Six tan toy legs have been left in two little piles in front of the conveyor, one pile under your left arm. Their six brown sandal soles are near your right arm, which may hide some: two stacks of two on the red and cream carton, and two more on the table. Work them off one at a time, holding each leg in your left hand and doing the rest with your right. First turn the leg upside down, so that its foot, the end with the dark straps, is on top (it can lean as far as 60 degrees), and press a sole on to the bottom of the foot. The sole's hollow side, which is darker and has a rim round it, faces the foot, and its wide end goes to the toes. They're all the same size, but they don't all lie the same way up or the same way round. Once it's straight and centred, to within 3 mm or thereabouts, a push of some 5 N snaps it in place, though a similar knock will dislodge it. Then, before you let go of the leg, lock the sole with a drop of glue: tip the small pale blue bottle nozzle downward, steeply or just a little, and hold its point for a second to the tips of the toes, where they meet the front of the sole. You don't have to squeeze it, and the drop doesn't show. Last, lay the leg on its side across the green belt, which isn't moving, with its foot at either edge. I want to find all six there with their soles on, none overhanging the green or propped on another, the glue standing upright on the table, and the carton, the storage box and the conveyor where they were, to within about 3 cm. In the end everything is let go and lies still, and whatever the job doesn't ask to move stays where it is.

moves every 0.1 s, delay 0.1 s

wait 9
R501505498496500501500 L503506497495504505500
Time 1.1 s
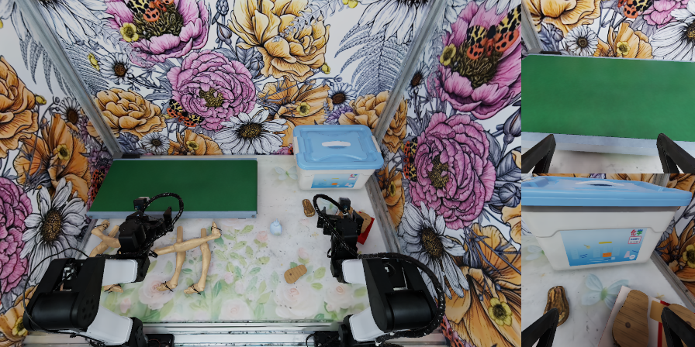C550 R571696376520525595598494481095 L408696377496526596600497505095

R502510497492501502500 L506512493490507509500
R506513494486502504495 L510515486483514516495
R511510494482504506495 L514513481479520520495
R516503494479506508494 L518508477476527523491
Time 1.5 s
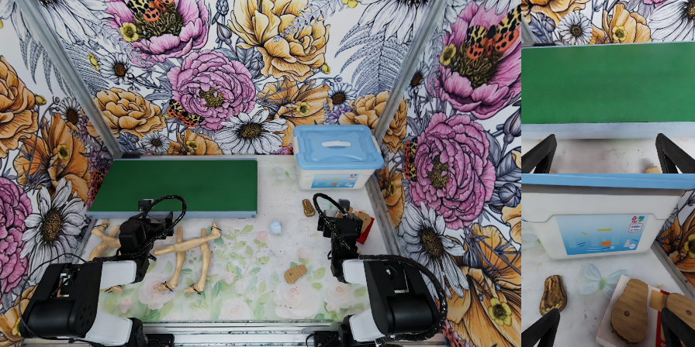C550 R572699374521536591598493480090 L411700373501538592600509495090

R517503492476507510495 L518507473473532524494
R519507486471508512494 L521511466471539523490
R519511481468509513494 L523514459469544521493
R520512478465511515494 L527515452469550516488
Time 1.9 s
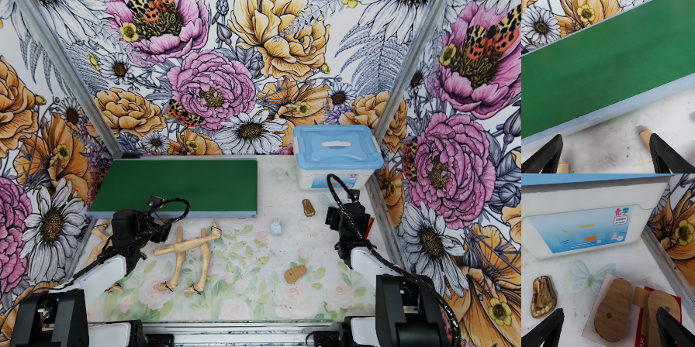C550 R578696375525551582596496474084 L414698369514556582591526467079

R519510475464512517494 L531512447471554512492
R520510474462514519494 L533509444475557503487
R520513471460515520494 L535509442477558496491
R519512472463515519494 L531506445481551488488
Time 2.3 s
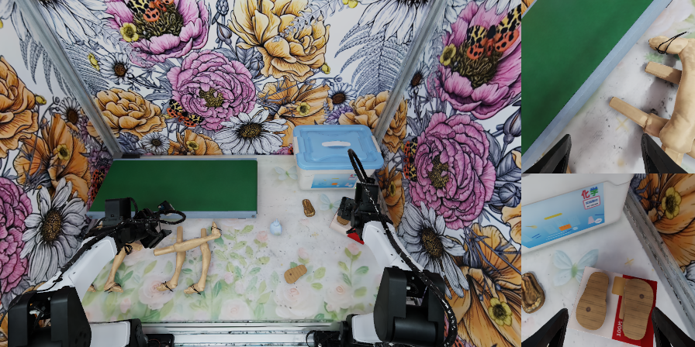C550 R587693375525575561592500462075 L420699360537577553560524424063

R517508474466514517494 L528500450485543483492
R511505478474511513494 L522497461489530483493
R507503483481508510494 L517495471491519484500
R500504483487505507495 L513492481494511488500
